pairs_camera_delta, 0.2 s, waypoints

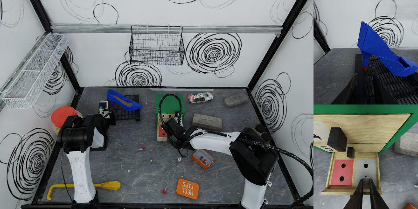R 98 148 920, 0 -1 100, 100 1 0, 15. L -267 30 1007, 4 -65 76, 100 4 -2, 35. Camera 861, 1 -64 -76

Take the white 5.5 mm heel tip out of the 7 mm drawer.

R: position x=-1 y=+4 z=+3 rotation rx=+5.8 ry=+0.4 rz=+0.3 grip=-8 | L: position x=+0 y=-1 z=+0 rotation rx=-0.3 ry=+0.1 rz=-0.1 grip=+1
